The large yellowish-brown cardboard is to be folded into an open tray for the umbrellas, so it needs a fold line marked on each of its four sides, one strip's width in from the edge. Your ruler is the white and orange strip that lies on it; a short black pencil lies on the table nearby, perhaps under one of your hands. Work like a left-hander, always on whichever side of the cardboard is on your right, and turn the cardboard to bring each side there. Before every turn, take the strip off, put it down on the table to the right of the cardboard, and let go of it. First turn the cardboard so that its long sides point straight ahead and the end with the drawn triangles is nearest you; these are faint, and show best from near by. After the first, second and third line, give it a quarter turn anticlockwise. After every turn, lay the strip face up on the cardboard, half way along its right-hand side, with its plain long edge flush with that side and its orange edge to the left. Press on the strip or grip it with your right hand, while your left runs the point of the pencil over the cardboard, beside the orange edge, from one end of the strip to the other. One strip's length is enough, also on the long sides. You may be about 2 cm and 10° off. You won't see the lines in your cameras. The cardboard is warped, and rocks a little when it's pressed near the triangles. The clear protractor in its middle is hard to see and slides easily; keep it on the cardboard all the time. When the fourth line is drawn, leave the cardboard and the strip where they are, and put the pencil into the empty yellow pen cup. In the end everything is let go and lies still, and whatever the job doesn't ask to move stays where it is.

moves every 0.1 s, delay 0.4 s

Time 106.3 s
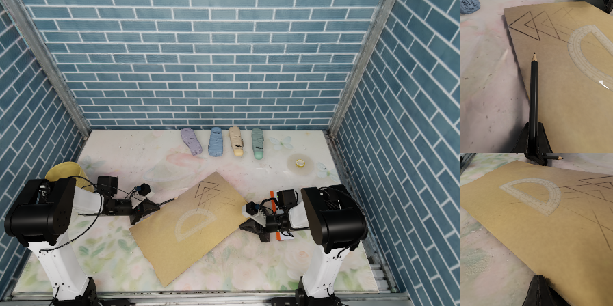C549 R510713351412548508515510598000 L434714369582550528533499406006

R496501547506503495500 L508500459499512502495
R494501546505503495500 L512500457499509501495
R491501545504503495500 L514500459499506502495
R488501543503503496500 L517500461499504502495
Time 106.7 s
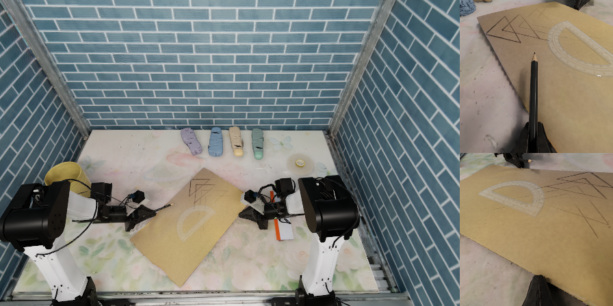C549 R509713361413548508515509598000 L432714363583549527531500405006

R485502540503503496500 L519500466500503503495
R485501535502503497500 L517500476502501503495
R485501531502502497500 L515500483502500503495
R488502524501502497500 L511500493503500504495
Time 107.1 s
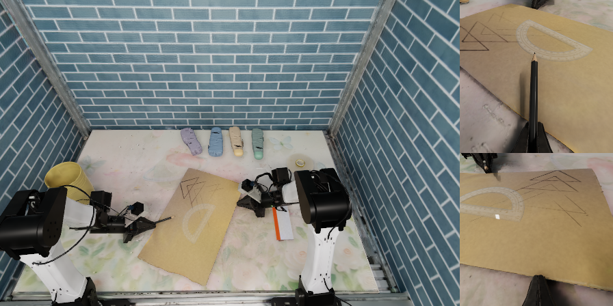C549 R508713373413549510515506599000 L435714352586548520523499403006

R491502520501502497500 L508500498503500504495
R498498514501503497500 L500498502503499504495
R503494512501502498500 L493495503503498504495
R508482511502502498500 L488483503503498504495
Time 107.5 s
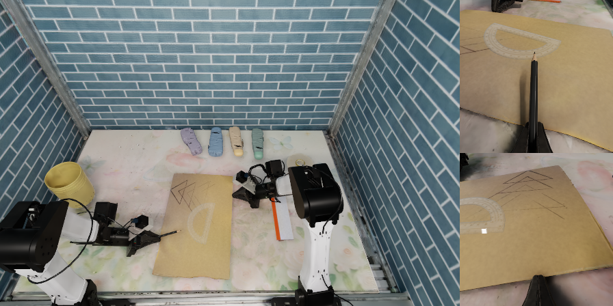C549 R503713382414550511516505599000 L442714339587547514518496402006

R512470512503502498500 L485471504504499504495
R510470511504501498500 L488473507506500503495
R507471514507501499500 L494482506505501503495
R502474517509501500500 L498494500502501502495
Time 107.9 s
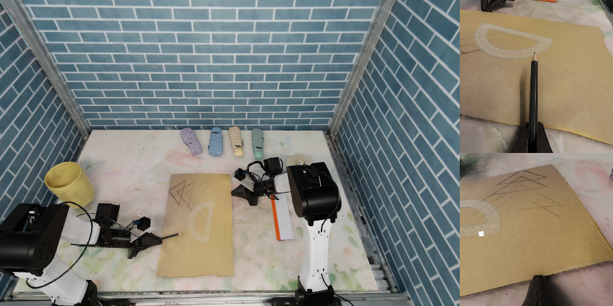C549 R503713384415551511516506598000 L442714337587548512517494402006

R500476518510501500500 L499495502503501502495
R500476519511501500500 L499494506505501502495
R500476519511500500500 L499494508506500502495
R499477518511500501500 L499494509506500502495
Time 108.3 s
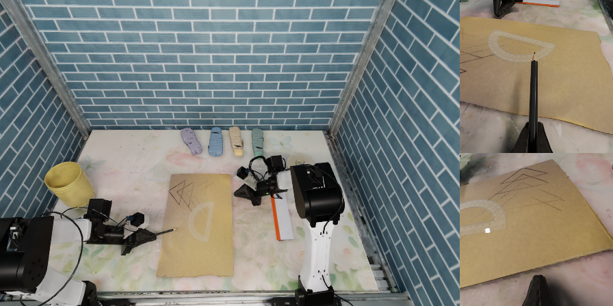C549 R505712382416553508517513598000 L439708338586549514518496402006

R499484513508500501500 L499495508506500502495
R500494506504500500500 L499497506504500501495
R501500503 L500499504
L500500502
